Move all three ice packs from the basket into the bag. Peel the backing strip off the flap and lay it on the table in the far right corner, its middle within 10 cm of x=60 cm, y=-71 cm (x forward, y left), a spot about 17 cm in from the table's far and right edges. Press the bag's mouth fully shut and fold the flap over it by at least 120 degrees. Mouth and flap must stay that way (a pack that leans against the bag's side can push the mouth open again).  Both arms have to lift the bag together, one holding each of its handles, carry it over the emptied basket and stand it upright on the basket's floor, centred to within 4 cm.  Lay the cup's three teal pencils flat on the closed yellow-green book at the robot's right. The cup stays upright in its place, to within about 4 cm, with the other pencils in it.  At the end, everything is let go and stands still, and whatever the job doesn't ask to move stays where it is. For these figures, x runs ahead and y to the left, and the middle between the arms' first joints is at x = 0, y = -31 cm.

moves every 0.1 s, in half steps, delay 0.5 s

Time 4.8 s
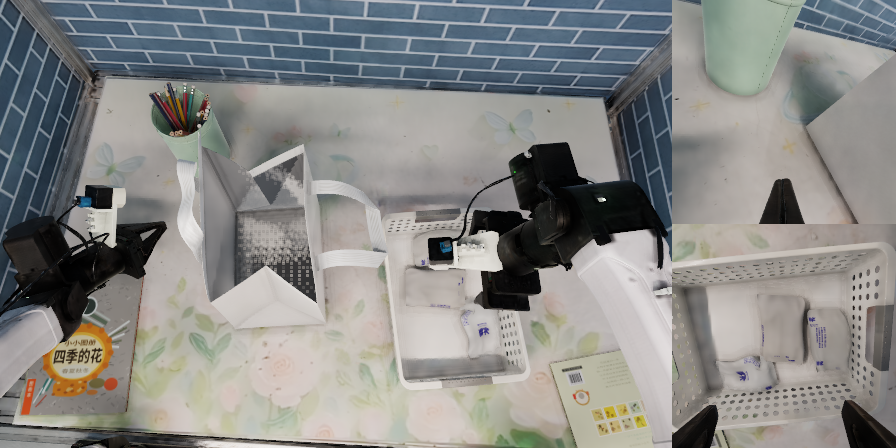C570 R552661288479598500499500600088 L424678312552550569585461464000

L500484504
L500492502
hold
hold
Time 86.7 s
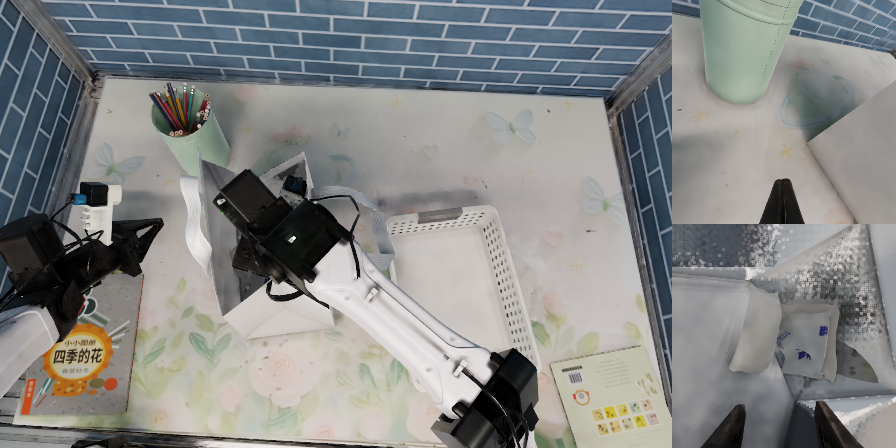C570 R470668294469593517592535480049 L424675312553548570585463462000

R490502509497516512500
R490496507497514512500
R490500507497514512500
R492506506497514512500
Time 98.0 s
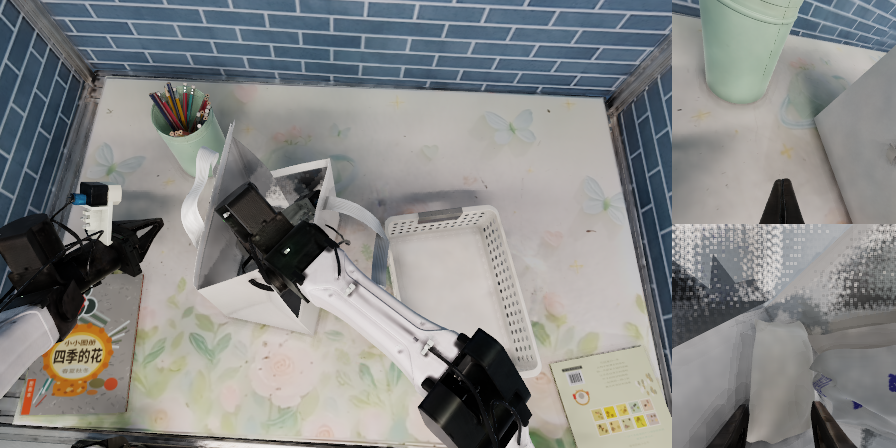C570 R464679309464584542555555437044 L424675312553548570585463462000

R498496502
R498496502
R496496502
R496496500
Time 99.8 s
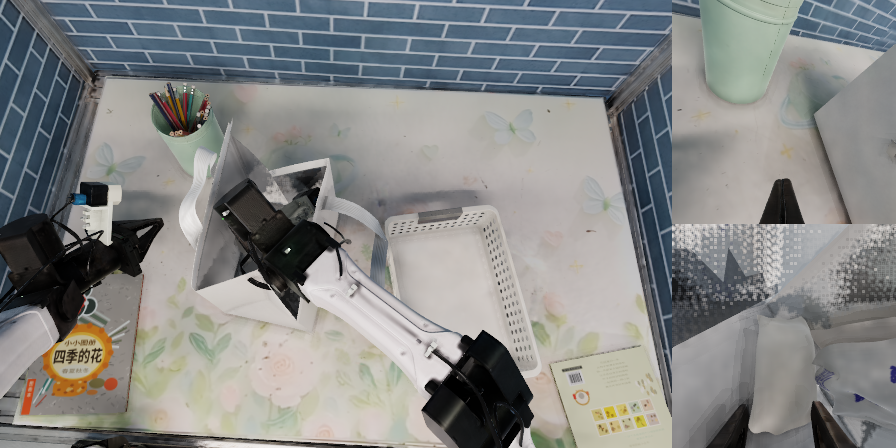C570 R463676310462582543554557438044 L424675312553548570585463462000

R518538499
R524538497
R526540497498500494500
R528544495496500492500
R532546494495500490500
R534548492495500488500
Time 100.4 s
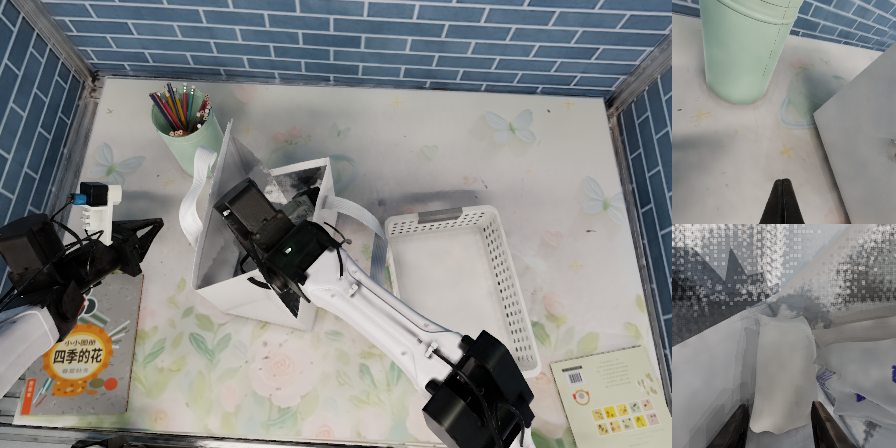C570 R463676310461581543553558438044 L424675312553548570585463462000

R532550492495498486500
R528552493493498484500
R526554493493498484500
R526554493493498484500
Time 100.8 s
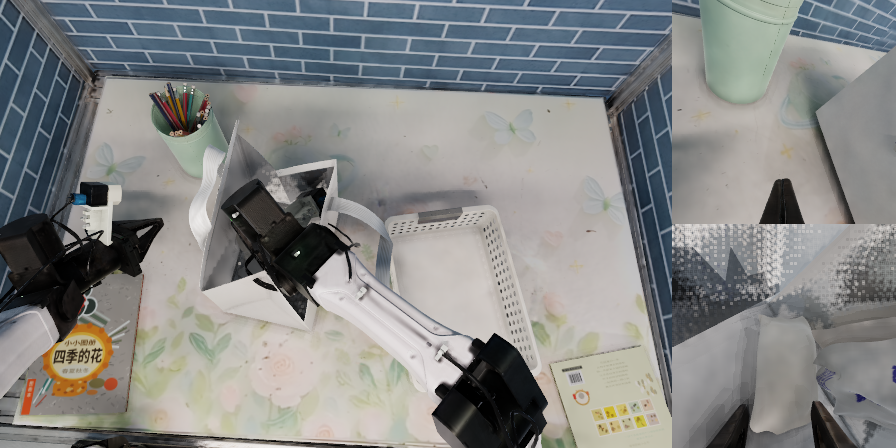C570 R464675310458579544550561438044 L424675312553548570585463462000

R526554493493498484500
R526554493493498484500
R526554493493498484500
R524552491493498484500
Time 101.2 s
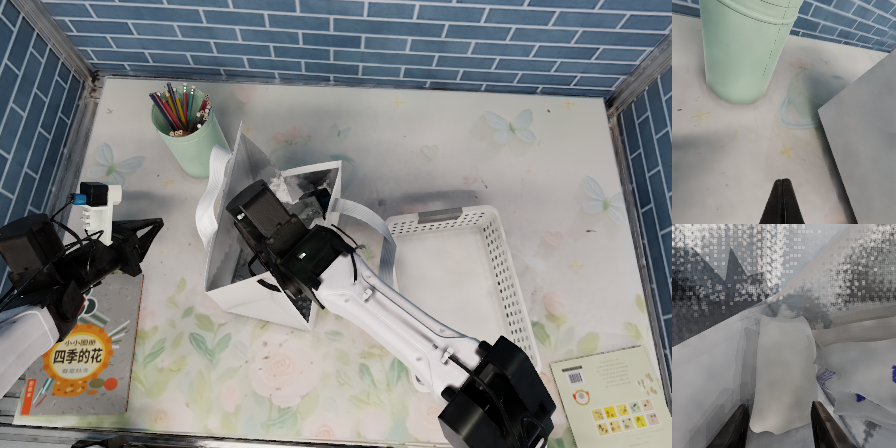C570 R465674310457579545549562438044 L424675312553548570585463462000

R524550491493498482500
R522550491493498482500
R522550491493498482500
R515538485493496480500
R509526481491494478500
R507514478489492477500
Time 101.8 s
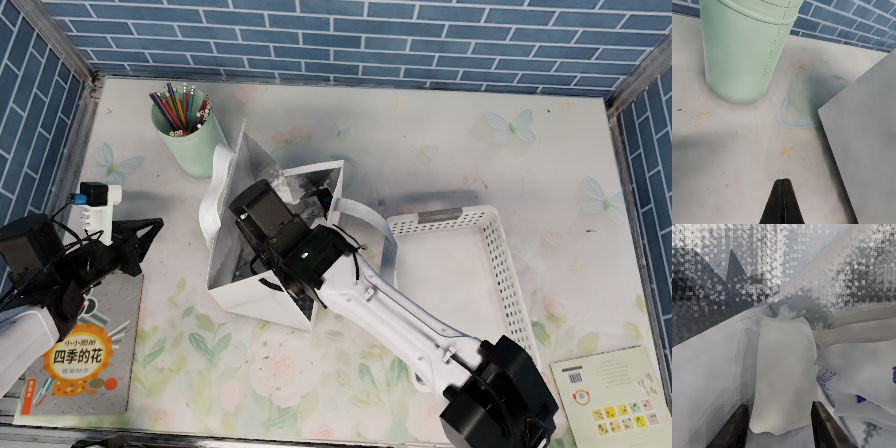C570 R465674310457578545548562438044 L424675312553548570585463462000

R497500478489490479500
R491484480491488484500
R491480478491486486500
R493484474491484488500
R492496470489482487500
R492504466487478487500
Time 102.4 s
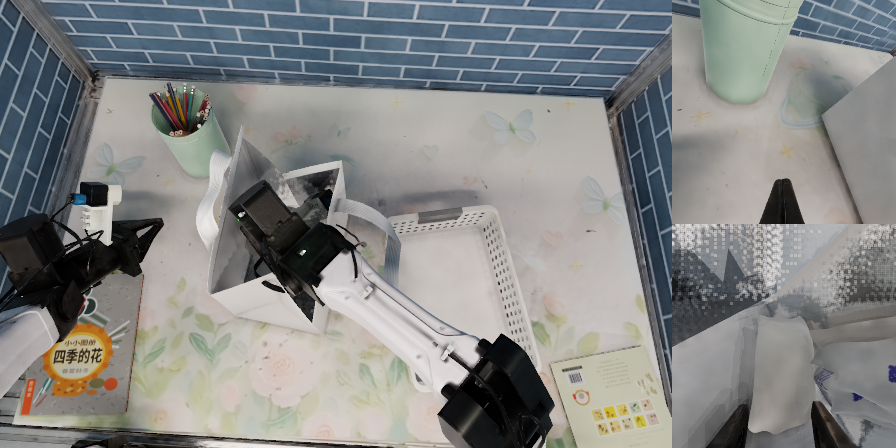C570 R468677308464584541556554438044 L424675312553548570585463462000

R492506464485478487500
R492498460485476489500
R494492458483476489500
R494488456483476489500
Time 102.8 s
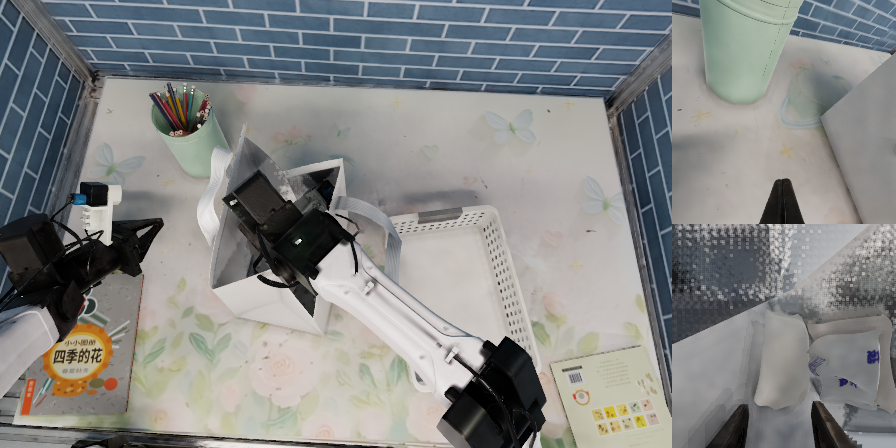C570 R470672307469588537565548441044 L424675312553548570585463462000

R496488454483476489500
R492500462486482493500
R488508471488490497500
R485516477488496501500
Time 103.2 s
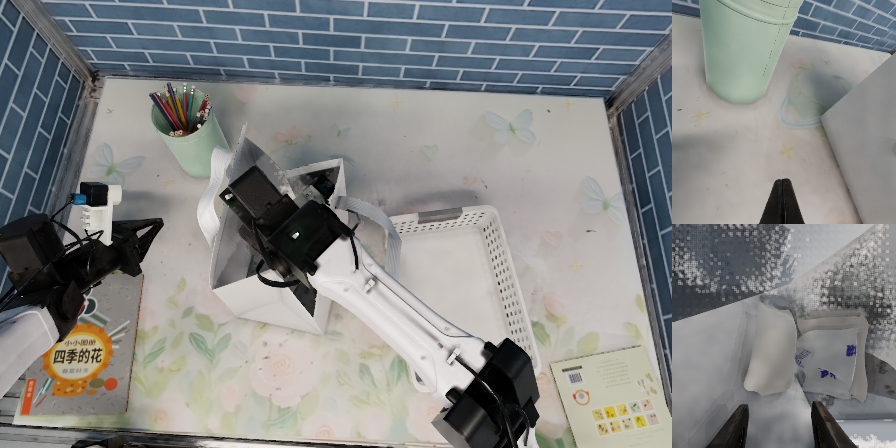C570 R472670304472591531575541447044 L424675312553548570585463462000

R481518481490500503500
R477514485490500505500
R477514487492502504500
R479512489492502504500
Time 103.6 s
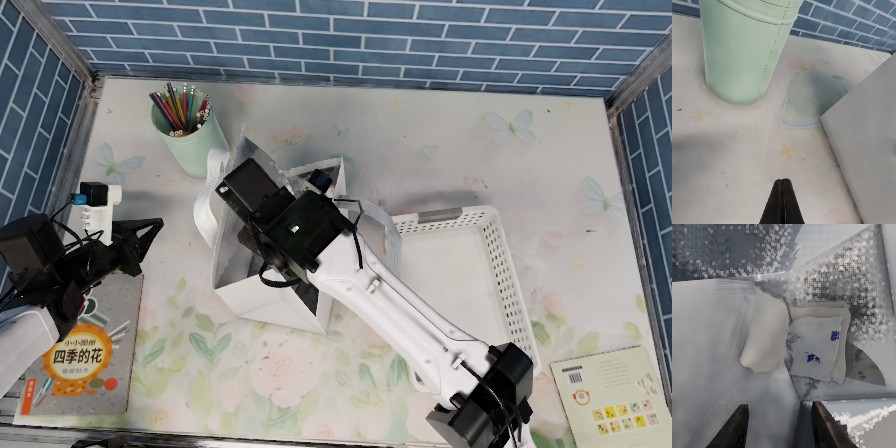C570 R474666300475593525582534455044 L424675312553548570585463462000

R487506491494502504500
R492498496
R498494500
R498494502
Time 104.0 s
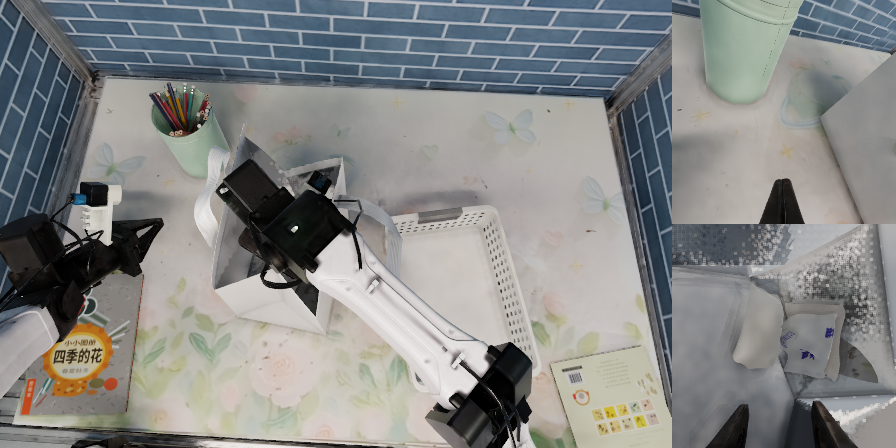C570 R473667299475594522584532456044 L424675312553548570585463462000

R500496502
hold
hold
hold
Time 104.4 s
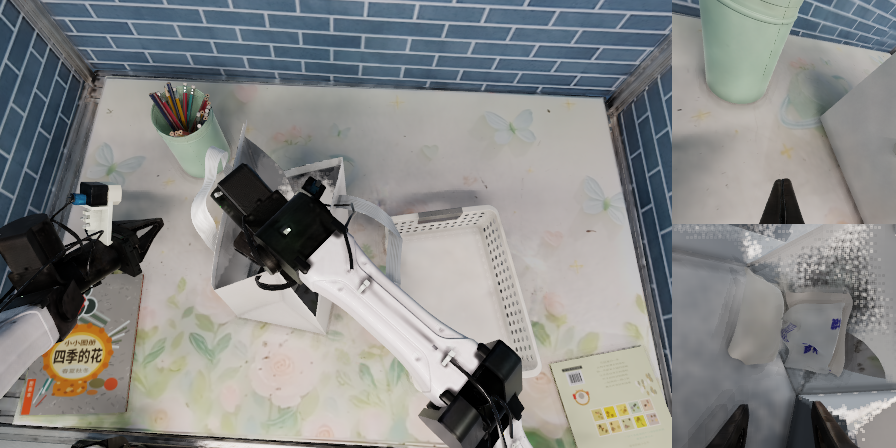C570 R471668297474595519583532455044 L424675312553548570585463462000

R514484507512498503500
R529466512522494505500
R535438516530496504500
R527394527542498508500
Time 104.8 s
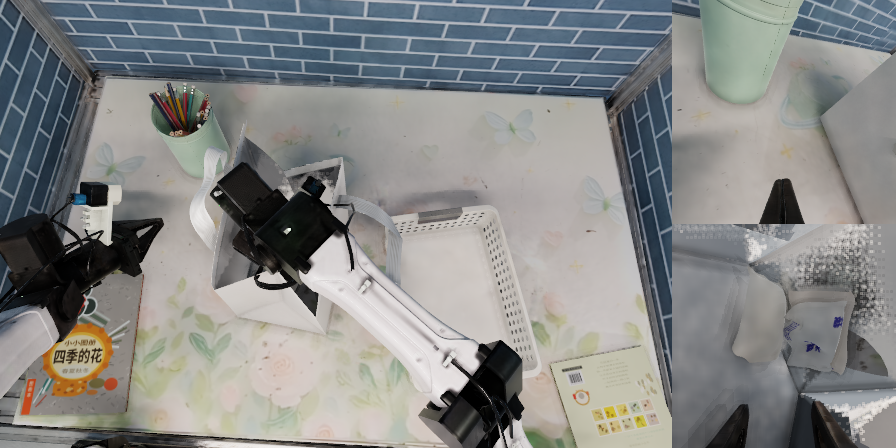C570 R471668297473594520583533454044 L424675312553548570585463462000

R516374537546498504500
R516380537544498494500
R518398531535492482500
R521416521529486472500
R524446509520478469500
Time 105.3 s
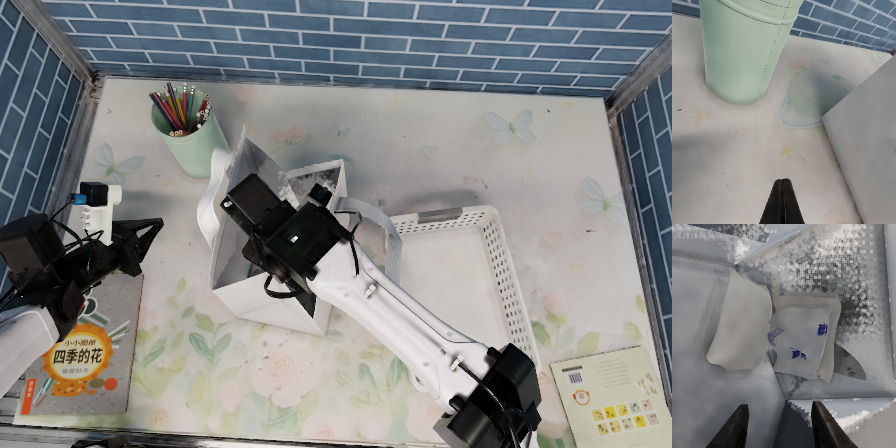C570 R475670296475594522584532456044 L424675312553548570585463462000

R528474497516474467500
R529480486514470469500
R521464487517466475500
R515442487521466483500
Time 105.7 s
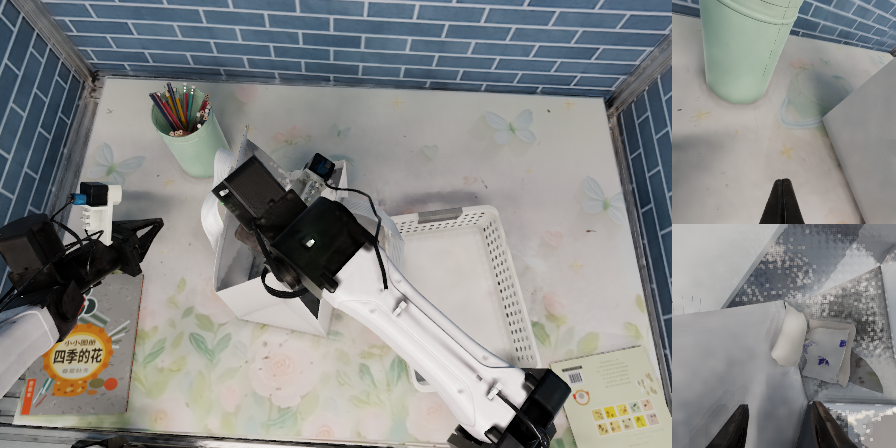C570 R474650302472587540583543465044 L424675312553548570585463462000

R513424487525464487500
R511420485529464488500
R513406481532462490500
R513390479536460494500
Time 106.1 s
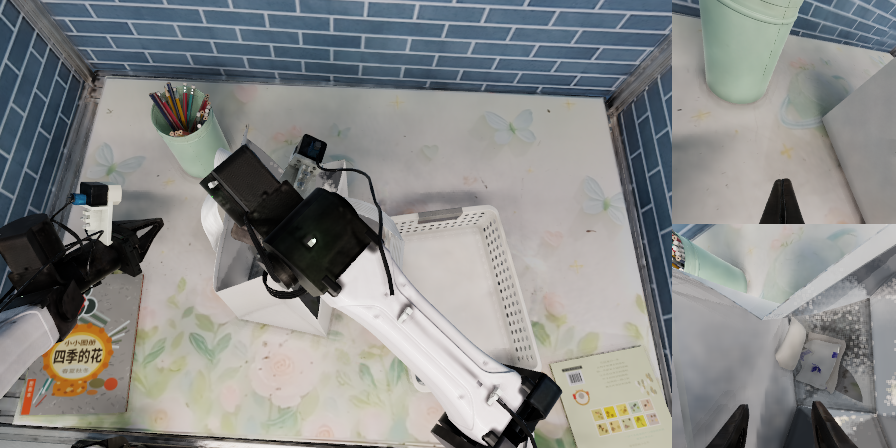C570 R476644302477587544591535479044 L424675312553548570585463462000

R513388481536460496500
R514406491536458490500
R512428499533456486500
R508444504533454482500
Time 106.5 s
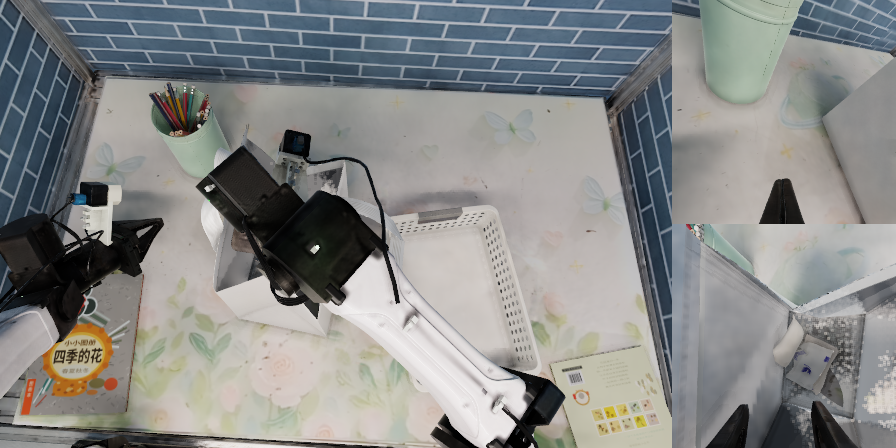C570 R476640300475586545596529497044 L424675312553548570585463462000

R510448505533452480500
R510444505533450482500
R512444507533450482500
R515444511533450482500
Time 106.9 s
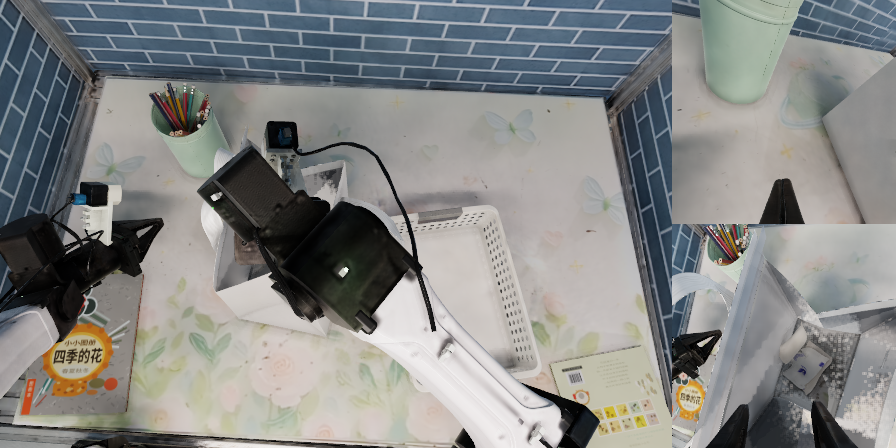C570 R477630298469582549595524519044 L424675312553548570585463462000

R517446513533452482500
R517450515535452480500
R517450515535450480500
R517448517535450482500
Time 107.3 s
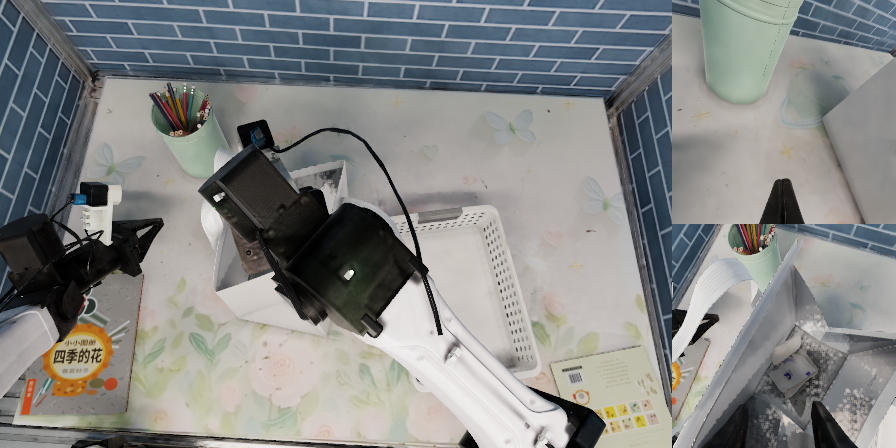C570 R477628297467580550590510543044 L424675312553548570585463462000

R515446519535452482500
R517450519535452482500
R515450519535452480500
R515452519537452480500
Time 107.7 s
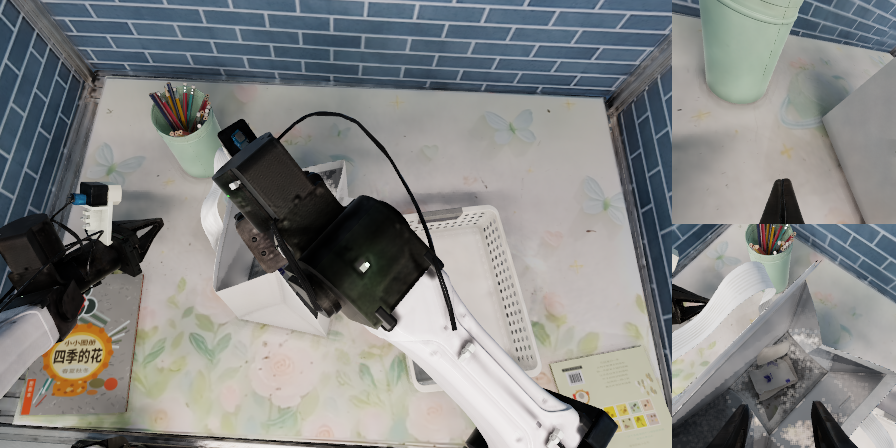C570 R479627299466579551578494562044 L424675312553548570585463462000

R515450521537452480500
R515452521537452482500
R515452521537452482500
R515454519537452480500
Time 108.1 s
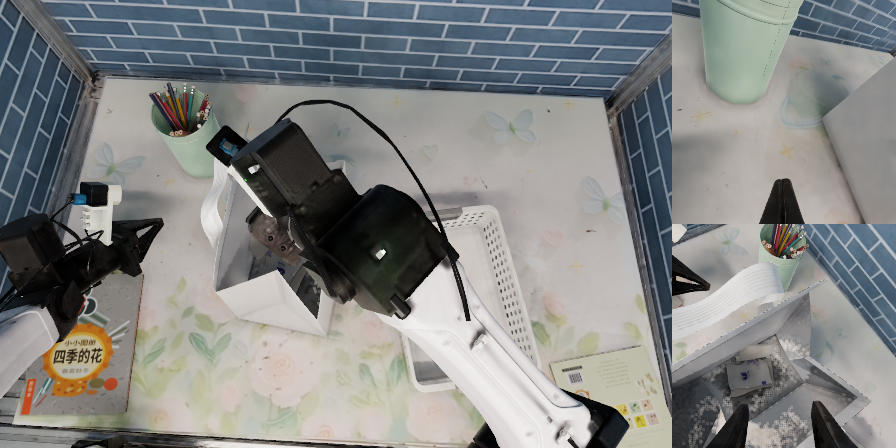C570 R481626303465578551560477576044 L424675312553548570585463462000

R511452519537452480500
R511454517537452480500
R511456517535452480500
R509460518535452480500
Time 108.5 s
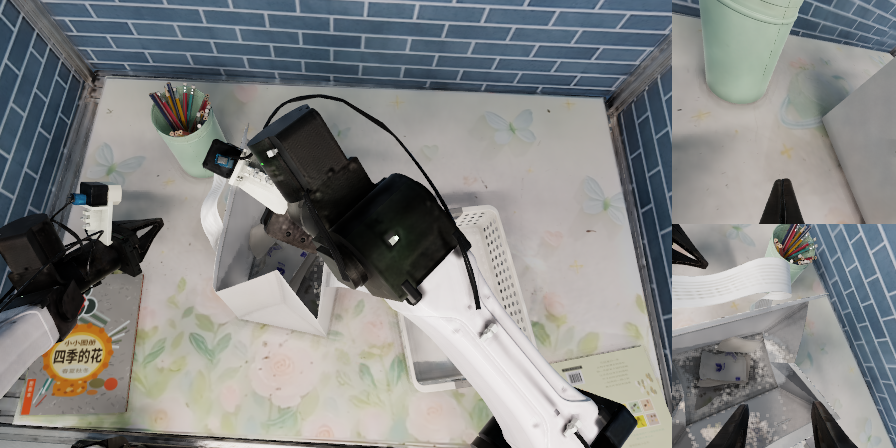C570 R484626306464577552538462584044 L424675312553548570585463462000

R509460516535452478500
R505464516535452478500
R505468514535452478500
R503470514535452478500
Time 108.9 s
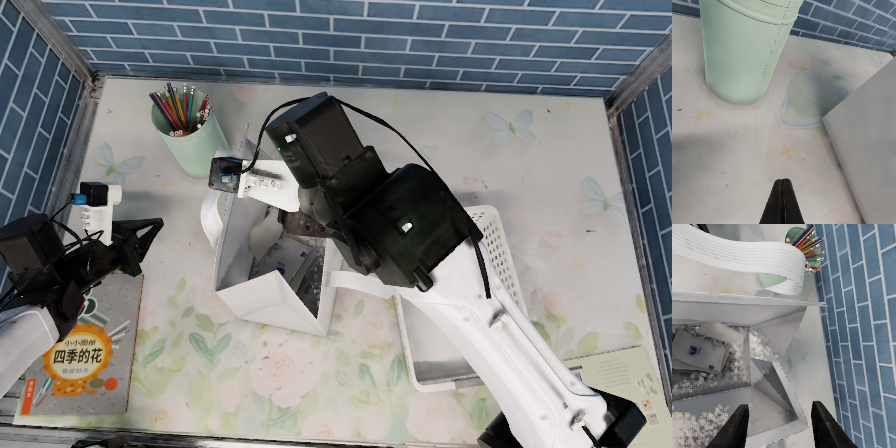C570 R486626309462576553514448584044 L424675312553548570585463462000

R503474512533452478500
R501472510533452478500
R498472508533450478500
R496478506533450476500
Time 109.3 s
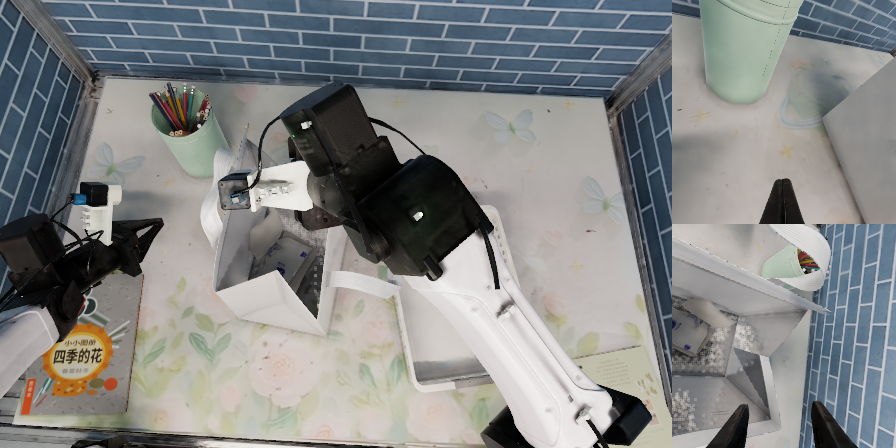C570 R487625312460575553488438578044 L424675312553548570585463462000

R496482504533452476500
R488496501527454477500
R484502497523456477500
R484492497519466485500
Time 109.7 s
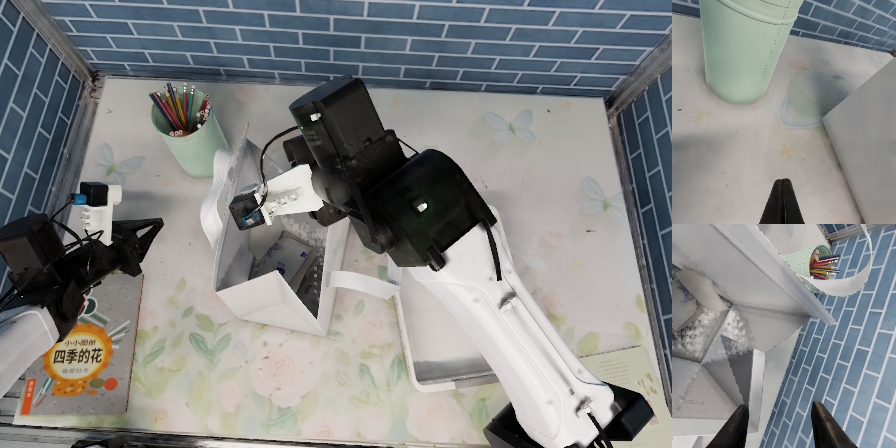C570 R488626314459574553463434565044 L424675312553548570585463462000

R484500499511476489500
R484506501506484494500
R482512501502488496500
R482518497500490494500
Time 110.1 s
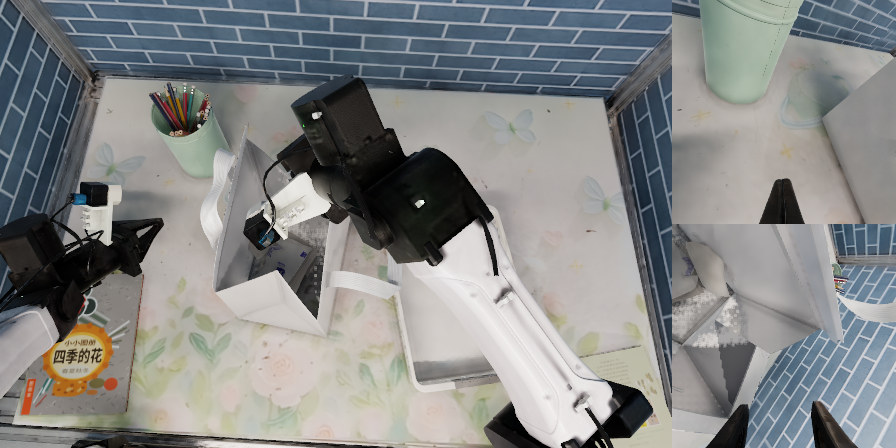C570 R487627315457575551442434548044 L424675312553548570585463462000

R484518495500492496500
R484516495500492496500
R486516497500492496500
R490514499498494496500
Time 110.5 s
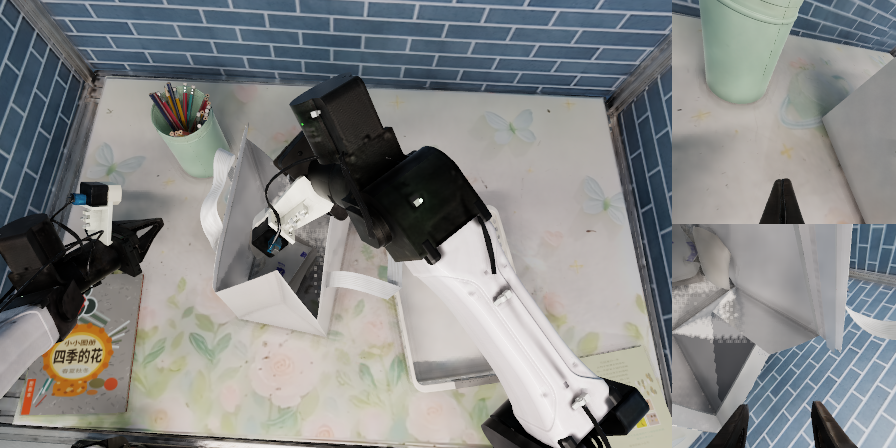C570 R486628315457574551434436538044 L424675312553548570585463462000

R492512500
R494506498
R496500496
R496498496
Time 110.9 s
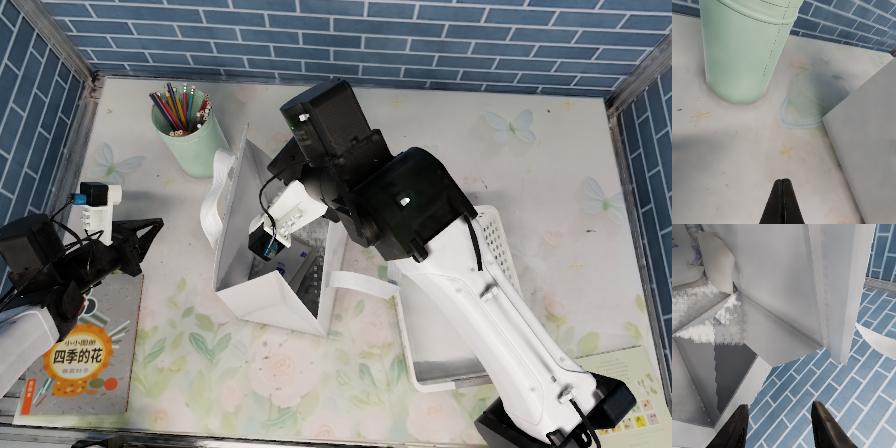C570 R485630315457576549431437537044 L424675312553548570585463462000

R496498496
R494498498
R496498498
R496498498
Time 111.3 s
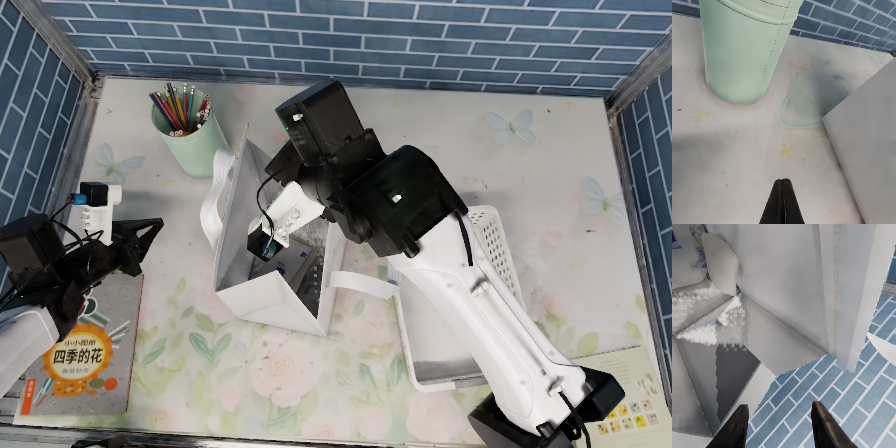C570 R484632315458577548430439537044 L424675312553548570585463462000

hold
hold
hold
hold
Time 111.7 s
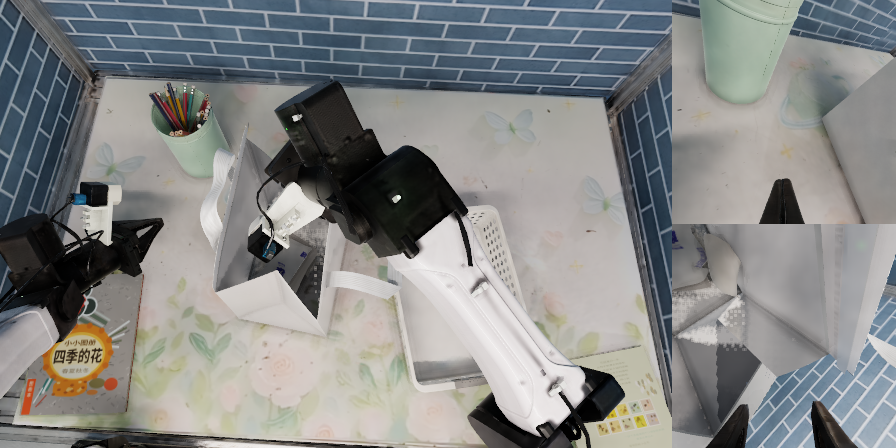C570 R484632315458577548429439536044 L424675312553548570585463462000

hold
R490516503502498494500
R482534503501496490500
R476550505503494484500
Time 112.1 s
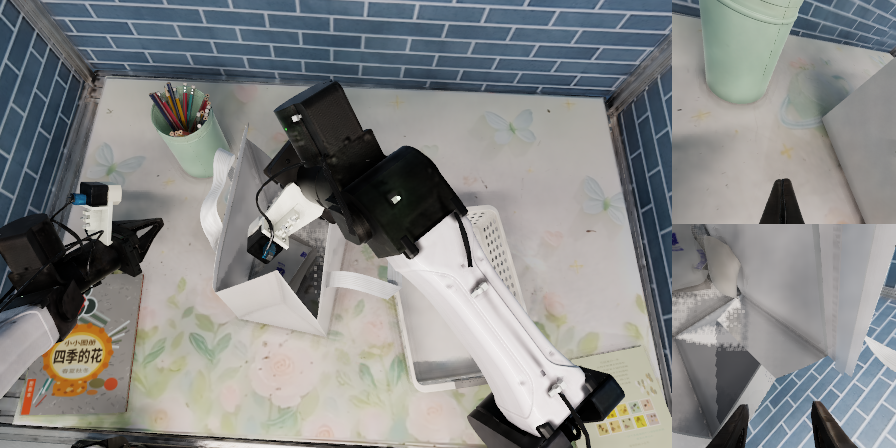C570 R483632314457577547429439536044 L424675312553548570585463462000

R477560511503496480500
R483564519507500476500
R489562525511504475500
R497556526515506473500
R501552526516508471500
R507558524516510469500
R511570521514512465500
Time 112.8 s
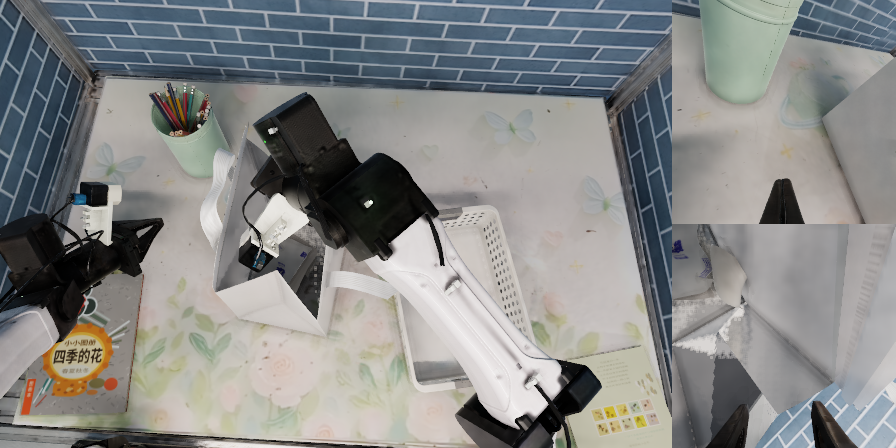C570 R479639314460580545424443532044 L424675312553548570585463462000

R515572519513512473500
R515570519513510481500
R519568519507508488500
R515538519508506498500
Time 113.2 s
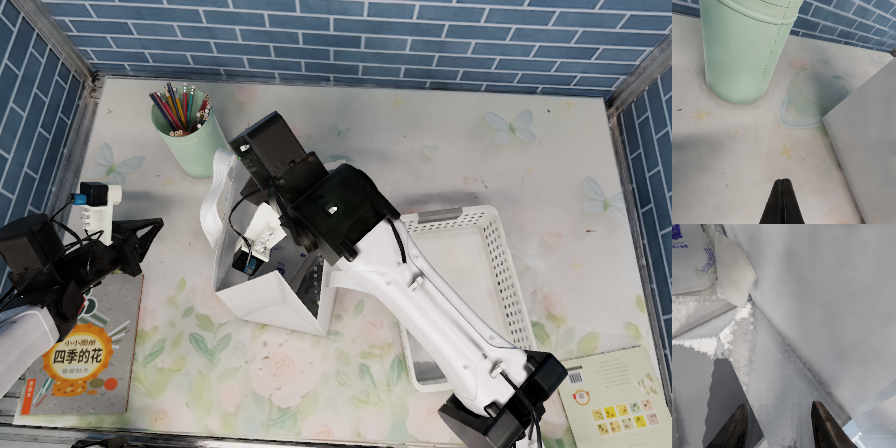C570 R476646315468581549418450529044 L424675312553548570585463462000

R503510520502502504500
R501514516494500504500
R494520504488496507500
R494540500482494507500
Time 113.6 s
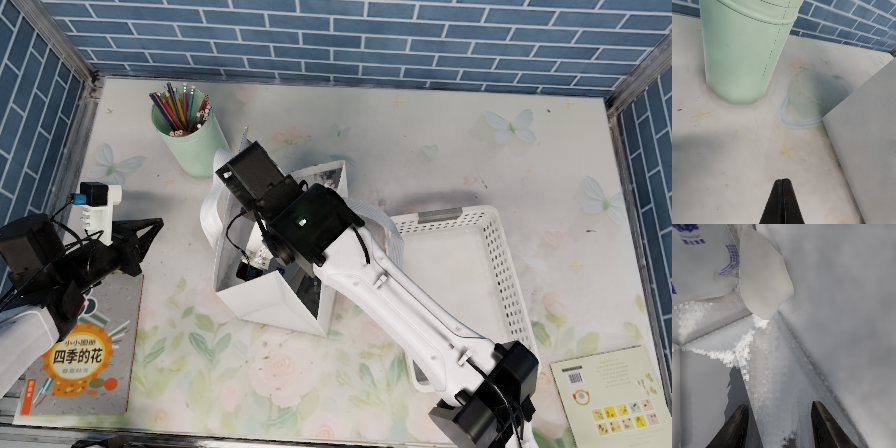C570 R477662315482584550413462531044 L424675312553548570585463462000

R498550494480494505500
R498548494482494507500
R496542494484494509500
R496536494486496509500
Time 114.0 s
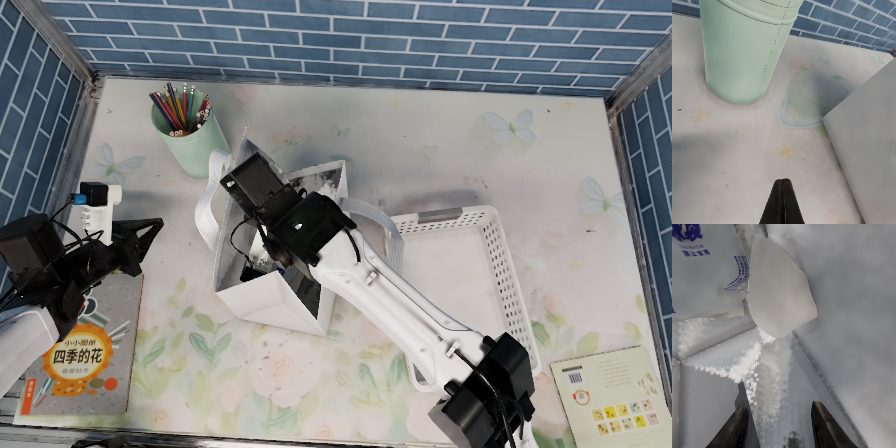C570 R476667316480584550413462531044 L424675312553548570585463462000

R500528498490496507500
R498526498492496508500
R500528498491496511500
R500524498491496511500
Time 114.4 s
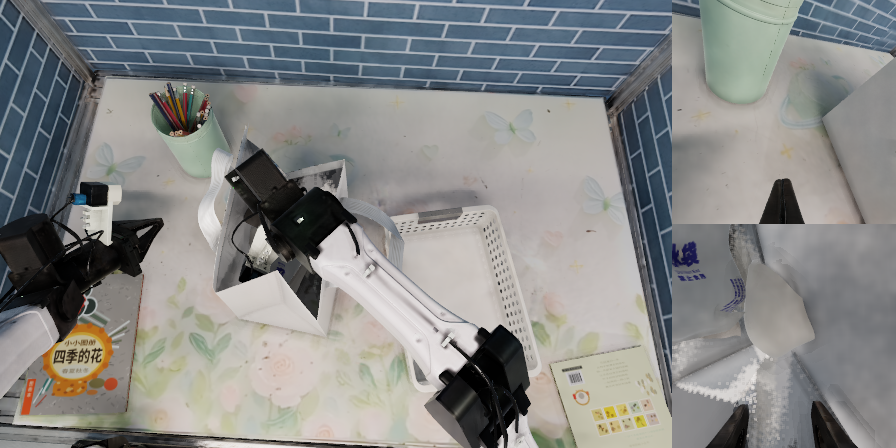C570 R474671315475587543414460531044 L424675312553548570585463462000

R498510502495496512500
R500500504496498508500
R504498504
R506492504
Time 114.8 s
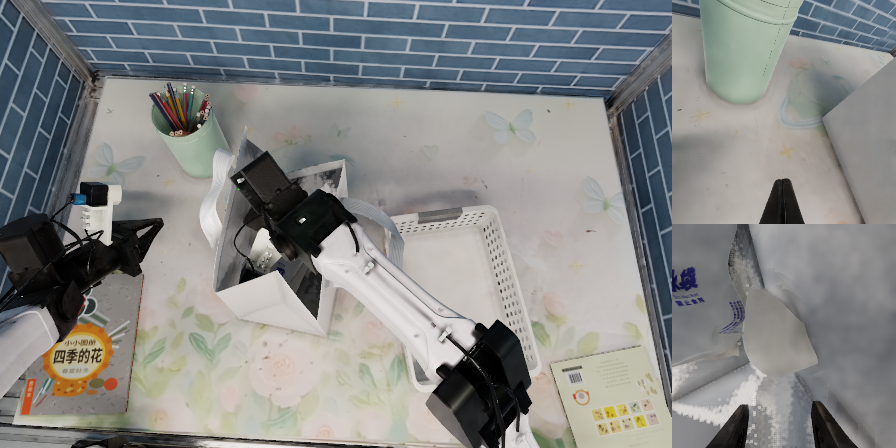C570 R472675314469587538415457530044 L424675312553548570585463462000

R508492506
R508492506
R510492505
R508492506
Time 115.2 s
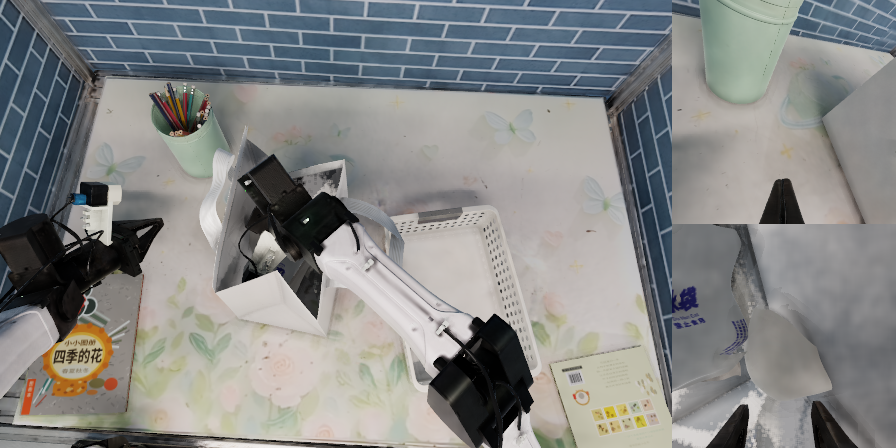C570 R471679313465587534416455530044 L424675312553548570585463462000

R506492504
R504492502
R502492498
R500494498
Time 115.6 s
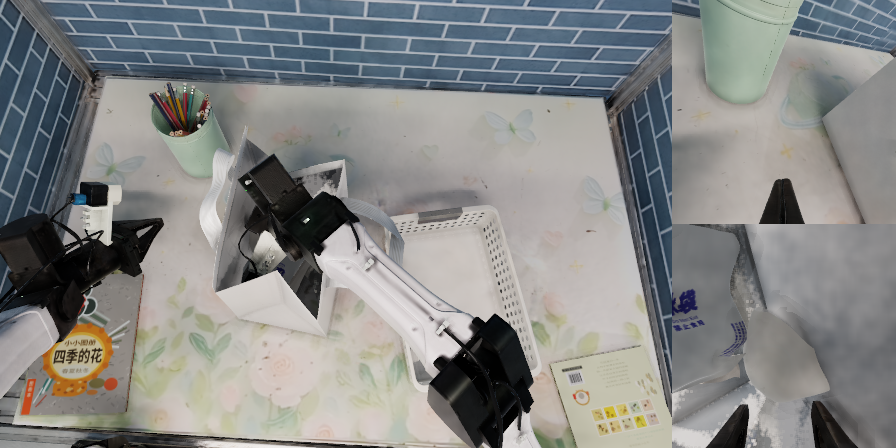C570 R471679313464587533416454530044 L424675312553548570585463462000

R500494498
R502494498
R500494498
R500494498
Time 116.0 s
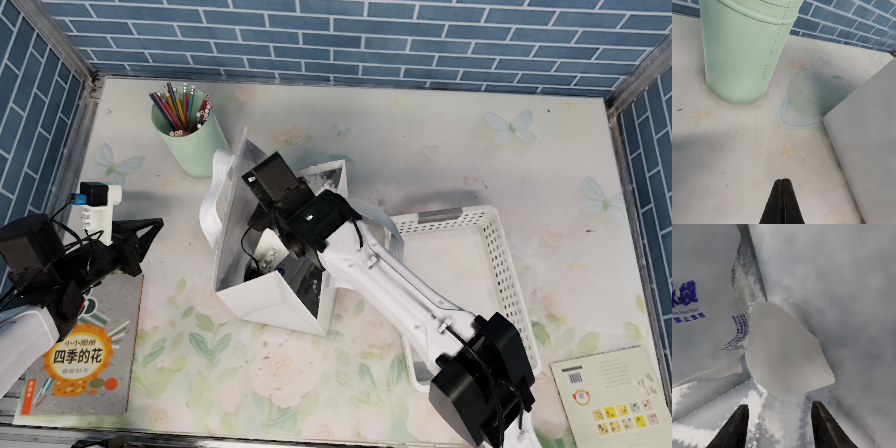C570 R472679314464587533416454531044 L424675312553548570585463462000

R500494498
R500494500
R500494500
R500494500
R500494500
R500494500
R500496500
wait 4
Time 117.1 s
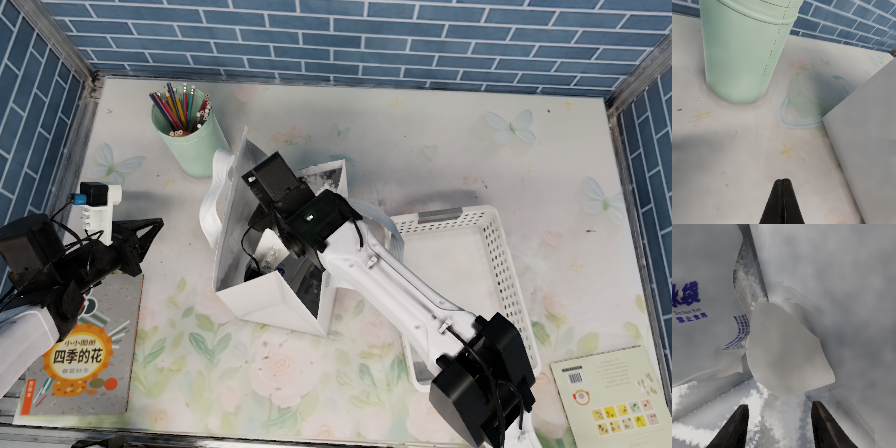C570 R472678314465587533416454531044 L424675312553548570585463462000

hold
R498512500
R496522502
R494532500
R492538498500500496500
R492542498500500492500
R496544502501502488500
R498542504501502488500
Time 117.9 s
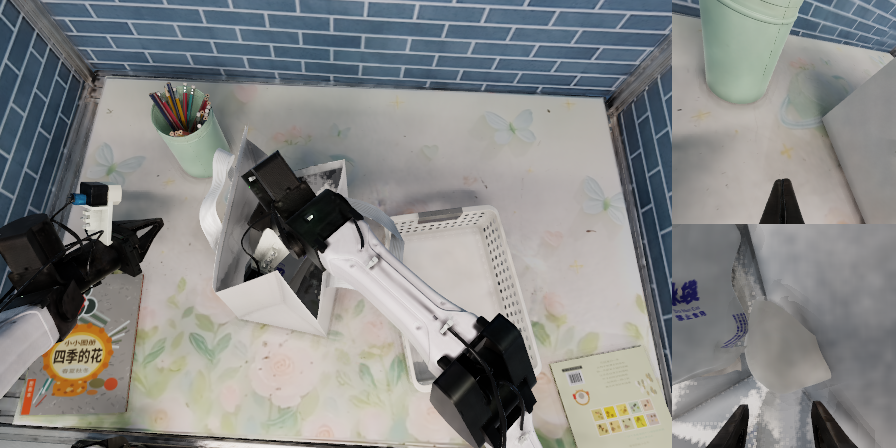C570 R472678314464587533417454530044 L424675312553548570585463462000

R496542502499502490500
R506546504500502492500
R512550503498502492500
R514552503498502492500
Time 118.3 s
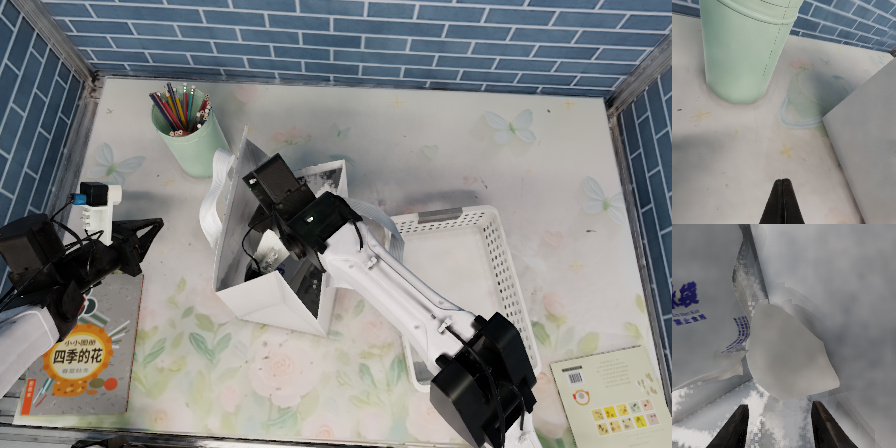C570 R472679314464587534416454530044 L424675312553548570585463462000

R516546501500502494500
R514538501
R518536499500502494500
R522538497498502492500
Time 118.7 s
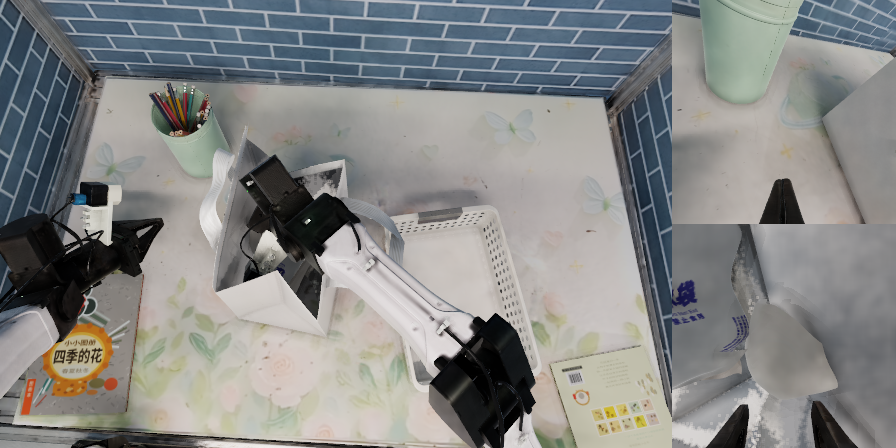C570 R472680314466587535416455530044 L424675312553548570585463462000

R526542497498502492500
R524542497496502492500
R522542497495502490500
R518544497493502490500
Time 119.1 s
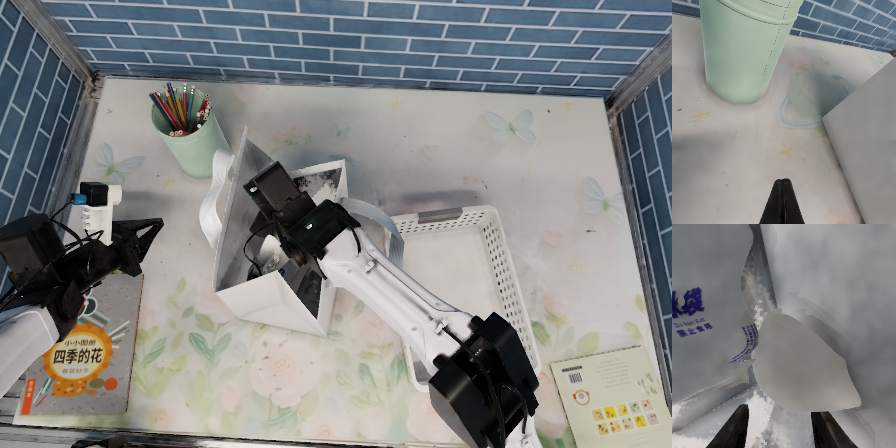C570 R473682313465587536416454529044 L424675312553548570585463462000

R518544497493502490500
R518544497493502490495
R518544495493502490495
R518544495493502490490
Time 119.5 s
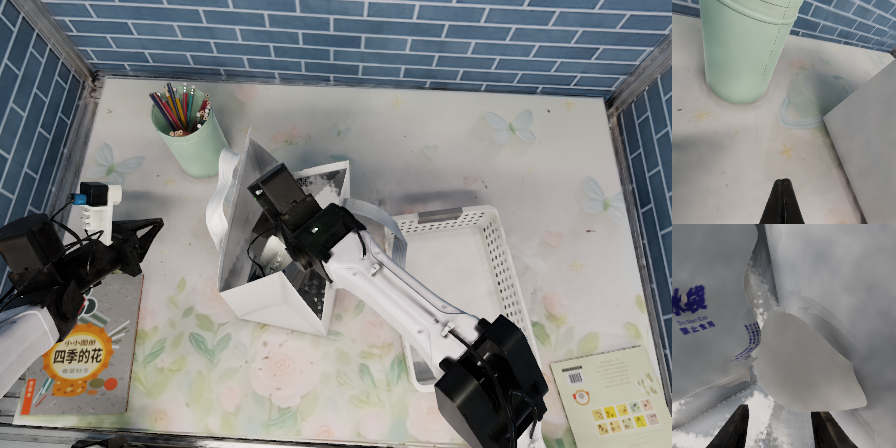C570 R474681313464586537417453529044 L424675312553548570585463462000

R518544495493502490490
R518544493491502488490
R518544493491502488490
R516542493491502490490
R516542493491502490490
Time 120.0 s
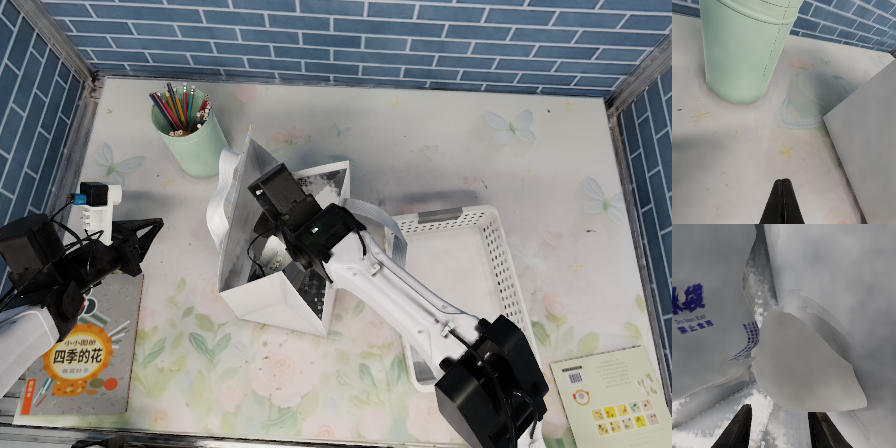C570 R473681314464585537417452528038 L424675312553548570585463462000

R516542491491502490490
R516542491491502490491
R515542489491502490493
R515542489489500491495
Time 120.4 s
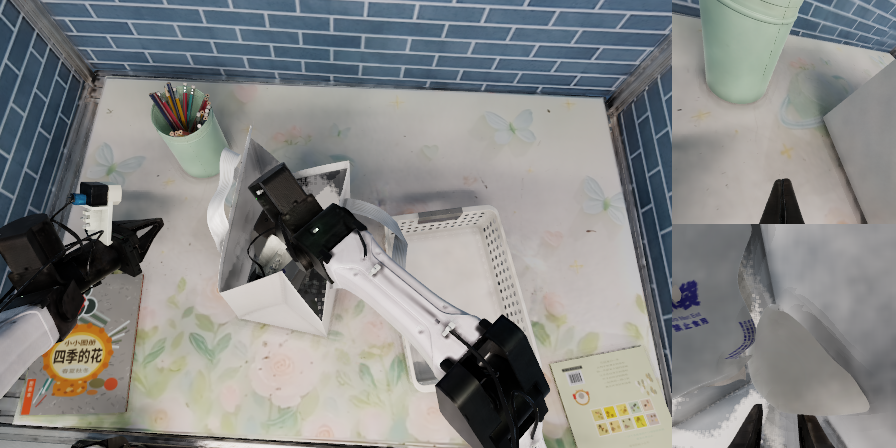C570 R473681314463585538417451528023 L424675312553548570585463462000

R515542489489500491500
R515542487489500491500
R515542487489500491500
R515542487489500491500
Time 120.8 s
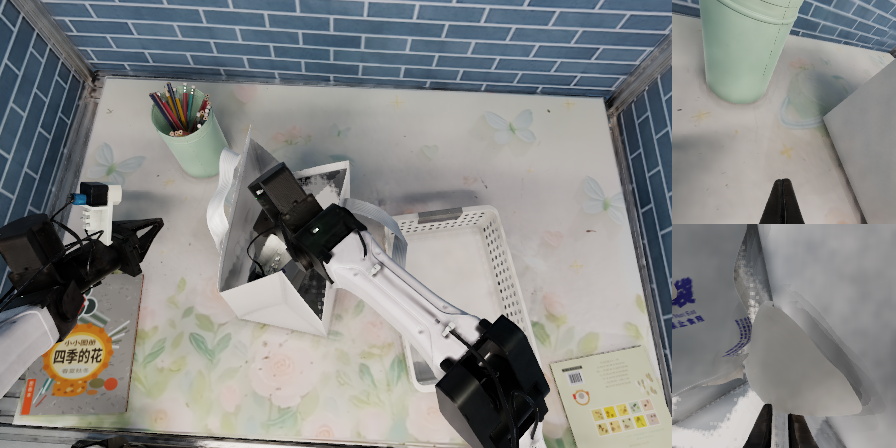C570 R473681314463584539417451527010 L424675312553548570585463462000

R515542487489500491500
R515542487489500491500
R515542487489500491500
R515542489489500491500
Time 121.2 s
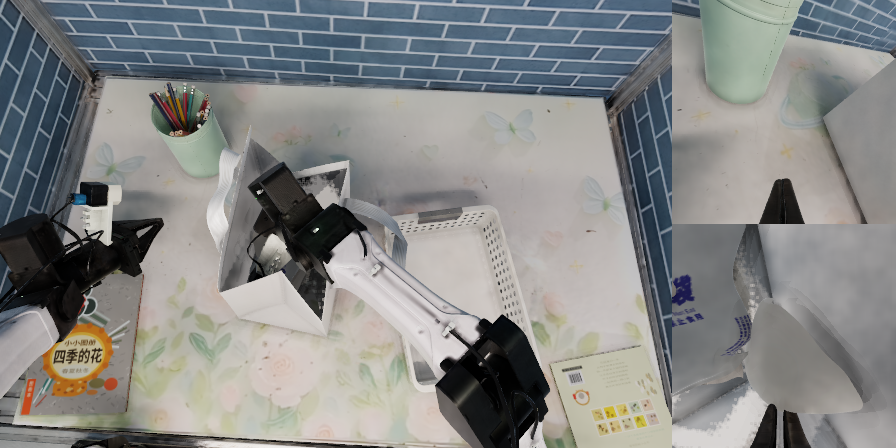C570 R473681315463584539417451527005 L424675312553548570585463462000

R515542487489500491500
R515542487489500491500
R515542487489500491500
R515542489489500491500
R515542487489500491500
R515542487489500491500
R515542487489500491500
R513522489488500493500
R513504489488498493500
R512486491486498495500
R510466491488496499500
R508460494490496501510
R502454494492496504510
R490452497496496506520
R480448499501496512514
R472448499501496514521
